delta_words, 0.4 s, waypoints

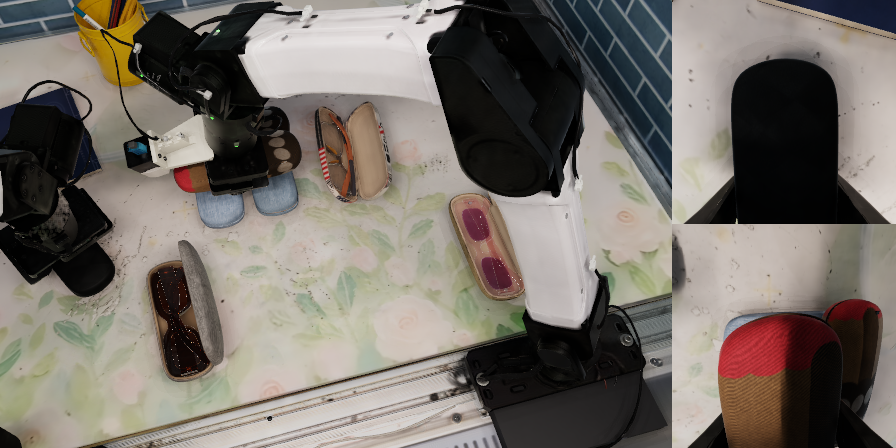R -139 596 444, -18 95 26, -25 -30 92, 62. L -356 667 363, -23 94 23, 72 0 69, 62. Camera 694, -1 86 51, 100 1 0

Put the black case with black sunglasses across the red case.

R left 3 down 26 away 1 tipleft 1 close 17 L right 0 close 17
